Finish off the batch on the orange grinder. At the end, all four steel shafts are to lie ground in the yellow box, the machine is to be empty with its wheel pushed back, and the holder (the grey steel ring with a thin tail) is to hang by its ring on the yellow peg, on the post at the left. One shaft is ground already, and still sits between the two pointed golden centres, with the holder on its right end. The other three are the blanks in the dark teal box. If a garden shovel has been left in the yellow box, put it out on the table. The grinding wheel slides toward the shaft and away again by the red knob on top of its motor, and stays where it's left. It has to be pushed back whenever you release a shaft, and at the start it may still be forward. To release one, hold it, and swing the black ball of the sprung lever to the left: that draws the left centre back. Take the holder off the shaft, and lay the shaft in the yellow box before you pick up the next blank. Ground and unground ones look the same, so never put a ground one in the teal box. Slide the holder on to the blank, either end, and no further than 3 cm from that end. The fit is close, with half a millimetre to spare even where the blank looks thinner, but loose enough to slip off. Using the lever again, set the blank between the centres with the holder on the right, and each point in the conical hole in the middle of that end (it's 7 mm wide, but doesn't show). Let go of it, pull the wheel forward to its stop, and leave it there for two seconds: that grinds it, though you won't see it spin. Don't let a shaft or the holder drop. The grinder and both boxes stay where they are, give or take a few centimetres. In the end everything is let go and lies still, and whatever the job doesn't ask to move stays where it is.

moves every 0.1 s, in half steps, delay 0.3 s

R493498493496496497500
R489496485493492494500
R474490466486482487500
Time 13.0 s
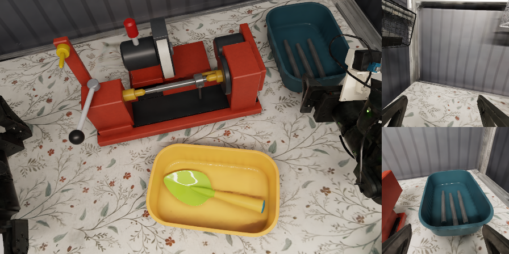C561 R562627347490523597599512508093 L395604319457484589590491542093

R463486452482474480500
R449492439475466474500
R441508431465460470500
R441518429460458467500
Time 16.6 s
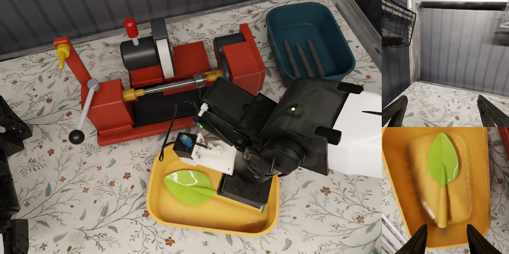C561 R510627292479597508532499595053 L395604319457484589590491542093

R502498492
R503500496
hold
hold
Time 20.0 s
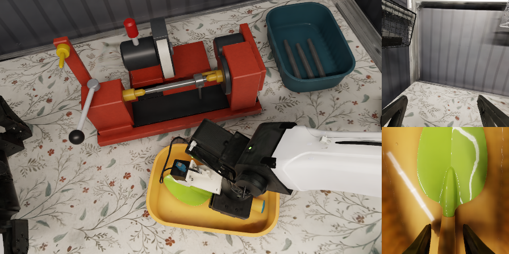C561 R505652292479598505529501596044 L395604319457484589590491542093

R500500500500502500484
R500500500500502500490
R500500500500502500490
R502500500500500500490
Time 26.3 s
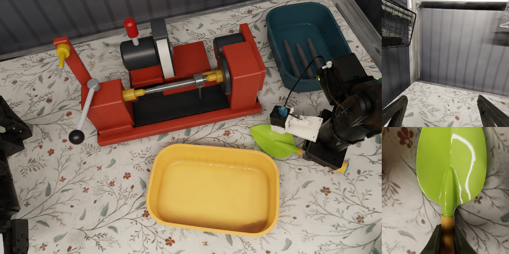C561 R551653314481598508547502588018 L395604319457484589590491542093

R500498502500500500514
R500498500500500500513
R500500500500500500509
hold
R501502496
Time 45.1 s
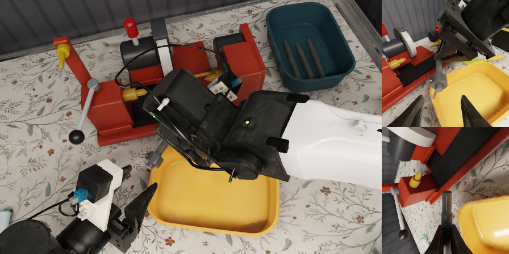C561 R485619312458575551565564459012 L471612288553526581583503445051

R493464505508500512490 L487494505499490494500
R495474503507500507490 L491500504498494498500
R496490501 L493504503
L498502502
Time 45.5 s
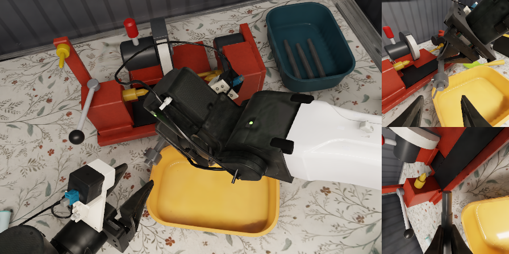C561 R484614313454571554561569461012 L469609288550523583586500449051

R500506500
R500506500 L502502498
R500506500
R500506500 L502502498
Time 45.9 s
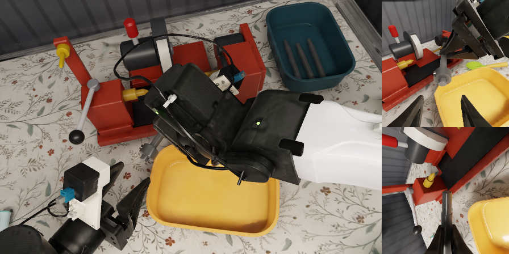C561 R483613313453570555560570462012 L468610289549523584587500450051

R500506500
R500506500
R500506500
R500506500
R500506500
R500504500 L506502509
R500504500 L512502519
R500504500 L518500530
R500504500 L521486535
R500504500 L521470537509500496500
L519458535514500493500
L516460532511498494500
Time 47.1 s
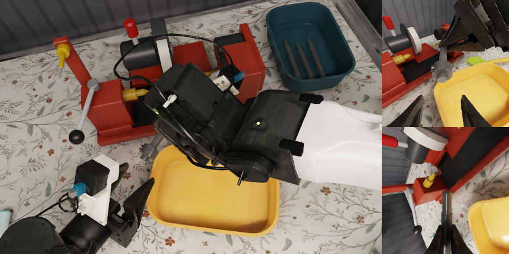C561 R483613313453570555560570462012 L470615291548530583587500450051

L514464529509500494500
L515468528509500496500
L515470528509500496500
L516474524509500496500
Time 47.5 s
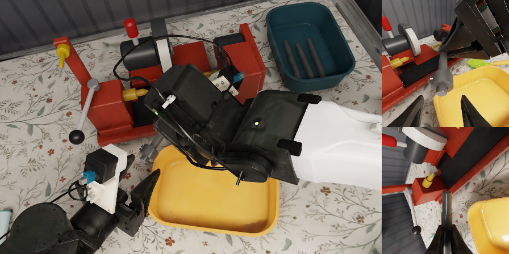C561 R483613313454570555560570462012 L472614295548528583587500450051

L512472521509500496500
L509472516509500496500
L507470514507500495500
L505472513507498495500
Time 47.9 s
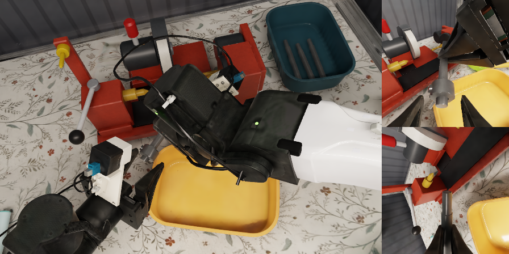C561 R483613313454570554561570462012 L473614297548528583587500450051

L506474511507498497500
L506478511507500497500
L504480509
L503488505
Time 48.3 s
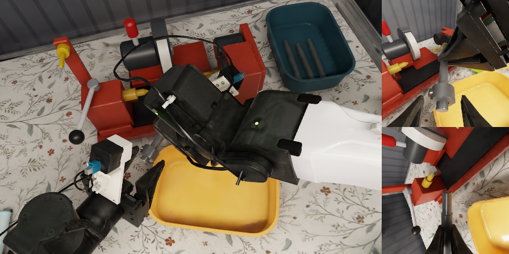C561 R483613313454570554561570462012 L473612297548526583587500450051

L502494502
hold
hold
L500500500500500500465
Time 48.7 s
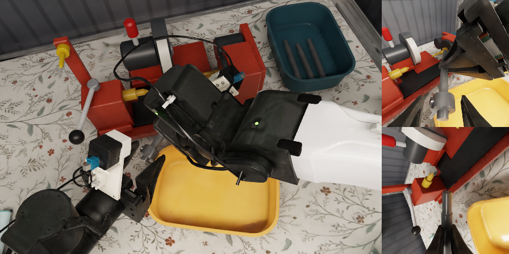C561 R483613313454570554561570462012 L474610298549524584587500450051

L500502500500500500465
L500502500500500500481
L498502500500498500488
L498500500500498500488
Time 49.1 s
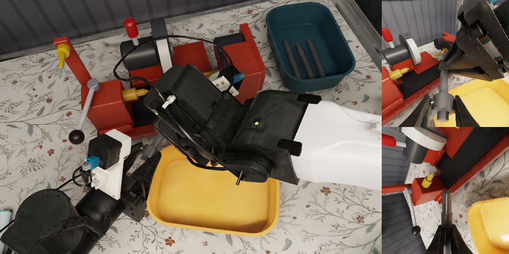C561 R483613313454570555561570462012 L474610298549523584586500449028

L498502500500498500488
hold
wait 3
L495500497
L493502493
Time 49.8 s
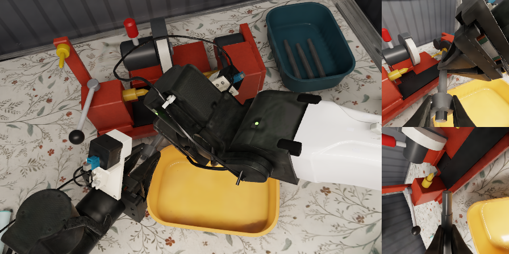C561 R483613313454570554561570462012 L474610298549523584586500450028

L489502483
L485502474
L480502467
L482504468
L487504475
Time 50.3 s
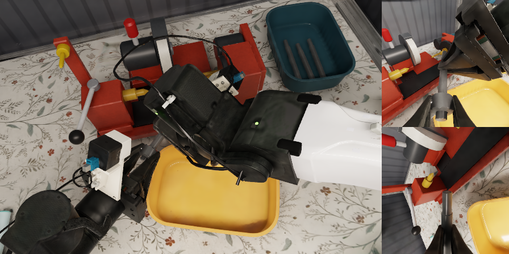C561 R483613313454570555560570462012 L473610297549523584587500450028

R502504498 L490506478
R502504498 L492506480
R502504498 L490506478
L494504480
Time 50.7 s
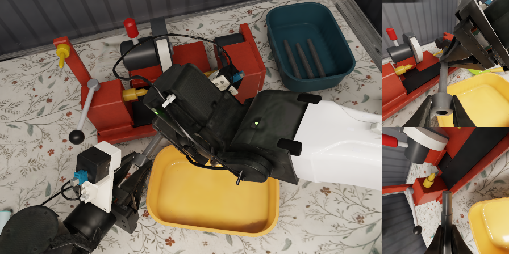C561 R483613313453569555560570462012 L471609294548523585587500451028

L494506480
L494510480
L495512483496504501490
L499512485496504501490
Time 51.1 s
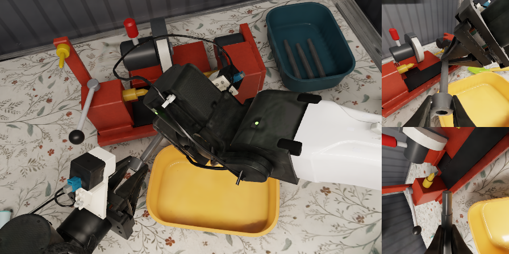C561 R483613313454570555560570462012 L469608292547522585587500451028

L500510490496504501490
L502510490
L502508490
L502506490
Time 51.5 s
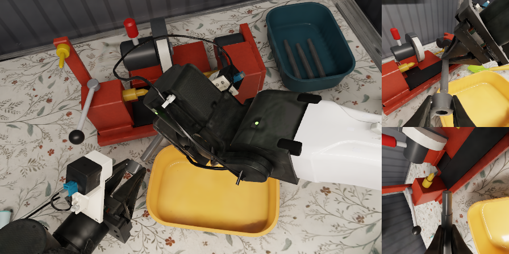C561 R483613313454570555560570462012 L469609291547523585587500451028

L502506492
L501506494
L503506496
L503502496
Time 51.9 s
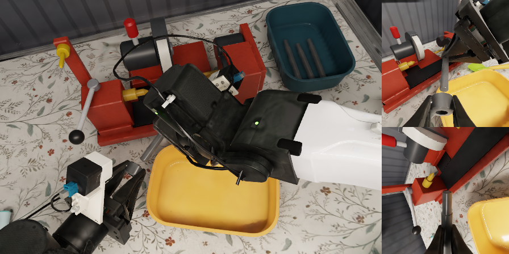C561 R483613313454570555561570462012 L469609290547523585587500451028

hold
hold
hold
hold
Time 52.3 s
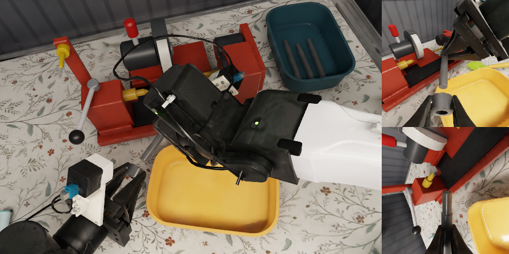C561 R483613313454570555561570462012 L469610290548524584587500451028

hold
L492500500498496502490
L482500500498492502490
R502502500498496500490 L459500500493480503490
R502504498498490498490 L439500498489472504490
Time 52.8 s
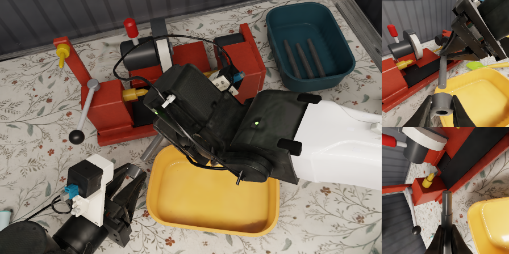C561 R483613313454570555561570462012 L469610289548524584587500450028

R507510495496478491490 L420502494485460505490
R510516492493468486490 L410504490480454506490
R517522489491458482490 L411502486480454508490
R517524485490452480490 L411498484480454508490
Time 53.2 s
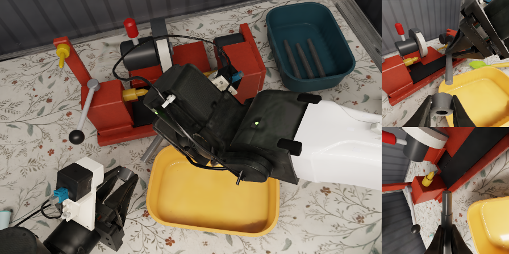C561 R483614313452571551564568465012 L461609288539527588591500460028

R514524480490448478490 L425496489482460507490
R513522478492446478490 L441498490484468507490
R510518480494444478490 L460498496489478504490
R510516480494444478490 L473496501493484503490
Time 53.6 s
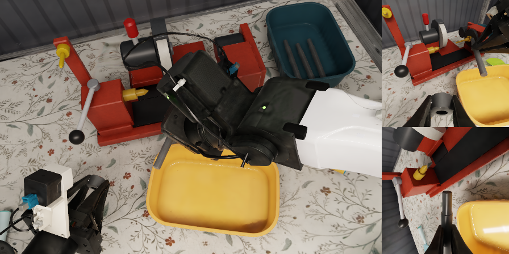C561 R487618312451578538577560477012 L451609285522534591597500476028

R512516482496444479490 L483490503498490502490
R512516482497444477490 L487482505502492500490
R514518480499444477490 L489478506504492499490
R517518479499444477490 L490476508504492499490
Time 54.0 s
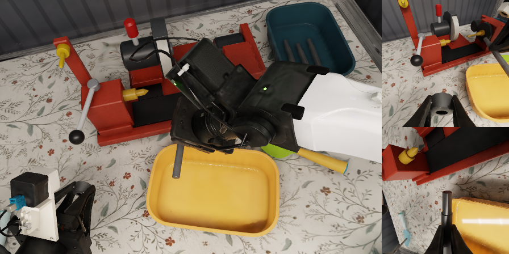C561 R489621311452584525586550497012 L448611283517539590598501481028

R519518479500444478490 L493478507504494499490
R520518480500444478490 L495484505
R520518482502446478490 L498496502
R520518482502446478490
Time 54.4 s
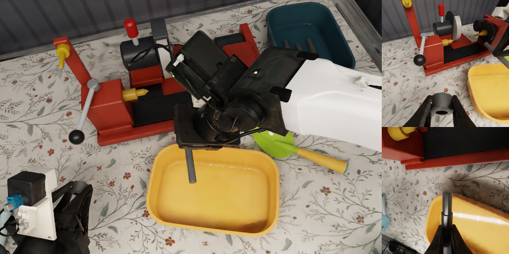C561 R490624309456589515590541518012 L447608284515538591599500483028

R522518482504446478490
R522518482504446478490
R524518482506446479490
R524518484508446479490
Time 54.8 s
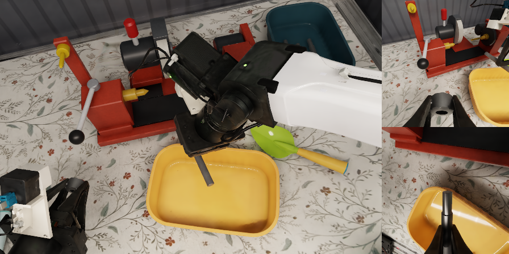C561 R492627308463593508586530542012 L447608284514537592599501485028

R524520484510448480490
R523520486512448480490
R525522487512448480490
R526526483513446478490
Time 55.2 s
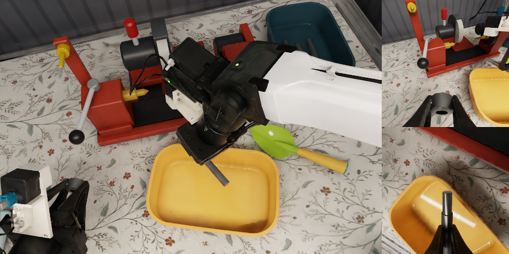C561 R495630307470595505572519566012 L447608284514538592599501485028

R529532477513446478490
R530536475515446478490
R529534477516446481490
R524526482517446485490
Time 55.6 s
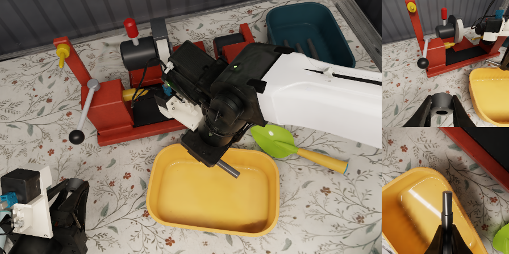C561 R496631307475596508557509582012 L447608284514538592599501485028

R521520486520450490490
R519516488520452494490
R515524489517462497490
R507532493513470498490
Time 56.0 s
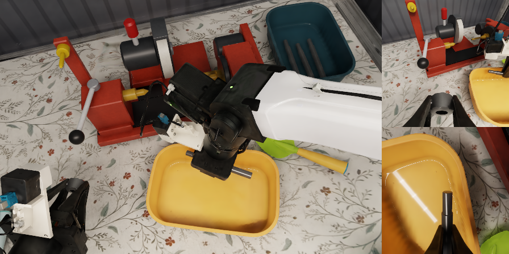C561 R500638305481598508534498594012 L447608284514538592599501485028

R501522496508482502490
R499524496506490501490
R497526495504494503490
R502532492
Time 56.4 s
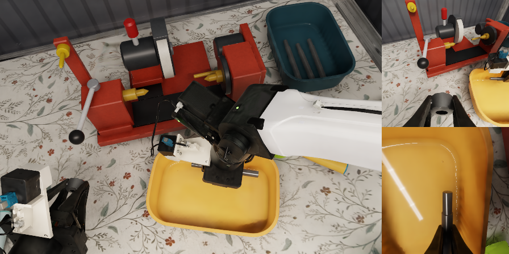C561 R502644304481597513518491598012 L447608284514538592599501485028

R504532491
R502524492
R504524493
R506526489495500495490
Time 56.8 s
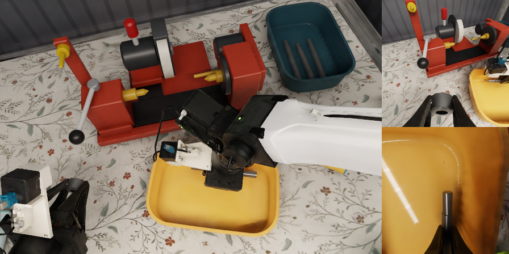C561 R501647305479597515517489598012 L447608284514538592599501485028

R509530487495500495490
R511532488493500493490
R511526488493500494490
R509522487495500495490
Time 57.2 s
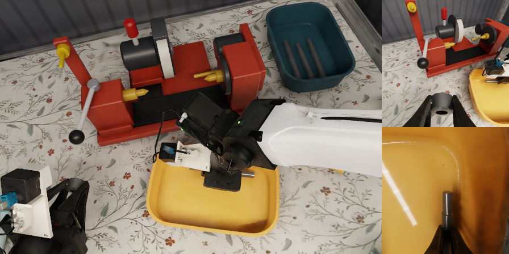C561 R500649305478596515517488598012 L447608284514538592599501485028

R509520487495500495490
R511518488495500495490
R511516486493500494490
R511516486493500494490
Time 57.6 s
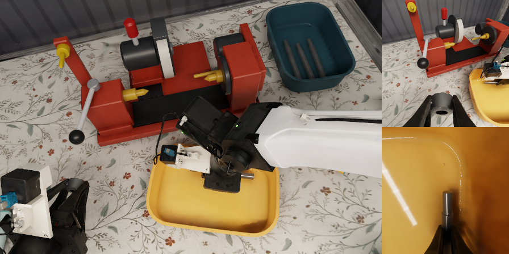C561 R500651305478596515517488598012 L447608284514538592599501485028

R511514486493500494490
R511514486493500493490
R513512486495500493490
R510510490495500495490
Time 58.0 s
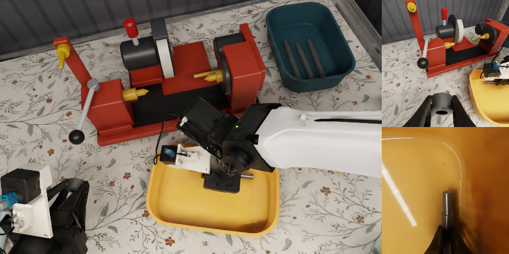C561 R500652305478596515517488598012 L447608284514538592599501485028

R508504491
R505502495
hold
hold
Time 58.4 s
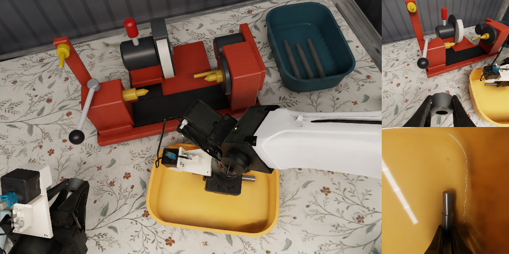C561 R502653304481597513516490598012 L447608284514538592599501485028

hold
hold
R498500500500500500506
hold
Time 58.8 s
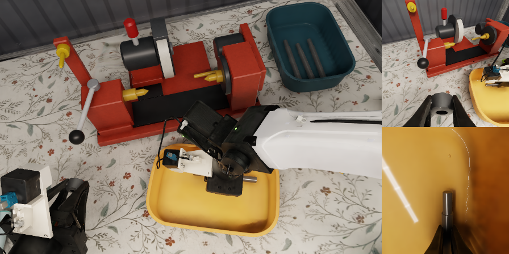C561 R502653304481597513516490598012 L447608284514538592599501485028

hold
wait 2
R498498500500500500514
R498498500500500500508
R500490500500500500505
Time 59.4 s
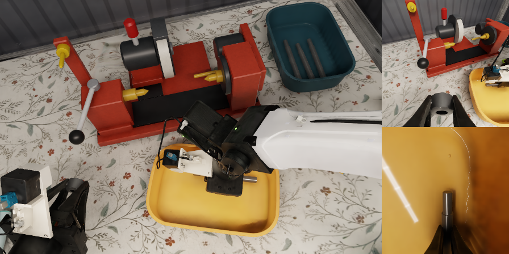C561 R502653304481597513516490598012 L447608284514538592599501485028

R500482498
R500452500500506502500
R498424502500510502500
R496386507501524506500
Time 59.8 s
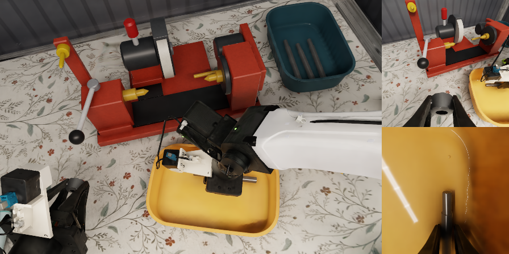C561 R502653304481597513516489598021 L447608284514538592599501485028

R500360510502534509500
R528378522501542506500
R557408532498546502500
R567448532496540497500
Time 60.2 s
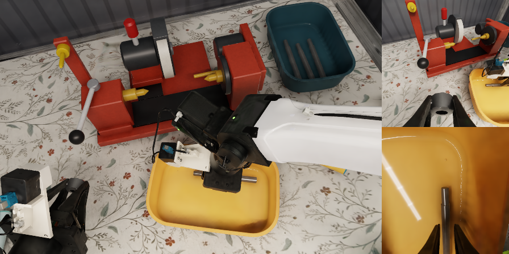C561 R500639305480597514525491596021 L447608284514538592599501485028

R577468544496538497500
R575474552500534500500
R577472561503534505500
R558474546505526505500
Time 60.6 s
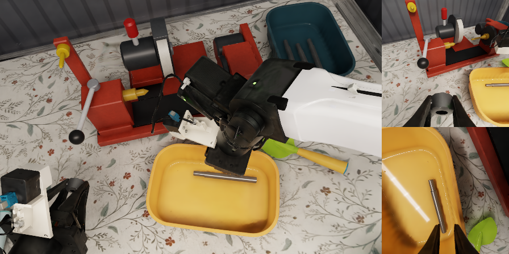C561 R508633308484598514540494591021 L447608284514538592599501485028

R558478545505524505500
R562482545503524505500
R575484552501528504500
R563484541501522504500
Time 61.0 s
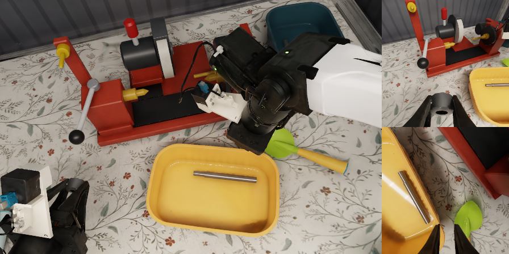C561 R519630317486598517555494583021 L447608284514538592599501485028

R558482538501520504500
R557480542501520504500
R565480552503524507500
R554478548503520505500
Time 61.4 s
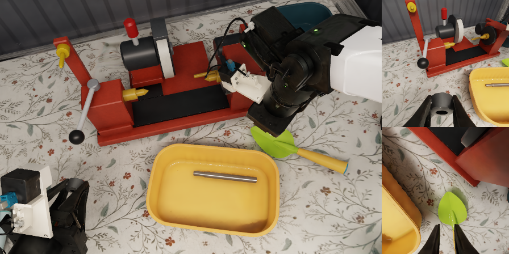C561 R529631324488598518566494575021 L447608284514538592599501485028

R551482549503520505500
R553486552501520504500
R561490559501524504500
R553492550501520504500
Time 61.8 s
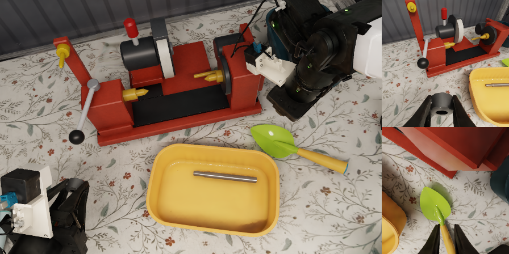C561 R538629330490598520575495566021 L447608284514538592599501485028

R546492552501518504500
R545492560501520504500
R550492574501524504500
R543492558499520504500
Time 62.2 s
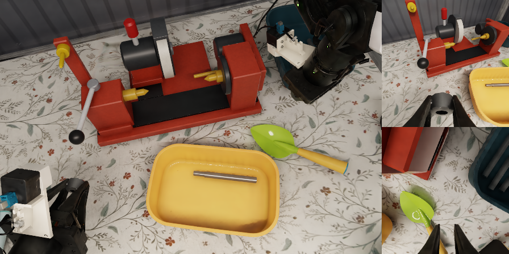C561 R547629338491598520583496556021 L447608284514538592599501485028

R542494555499522504500
R543494560499524504500
R550496574499530504500
R543498558499526504500
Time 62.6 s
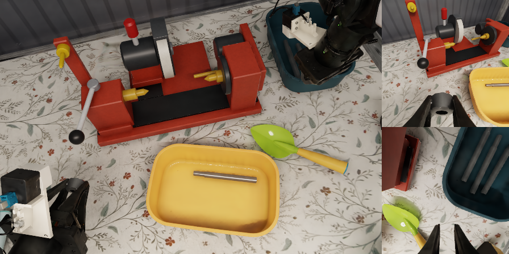C561 R554629347493598521588497547021 L447608284514538592599501485028

R544498554499526504500
R546498556497528504500
R553496572499532504500
R548498557499526504500
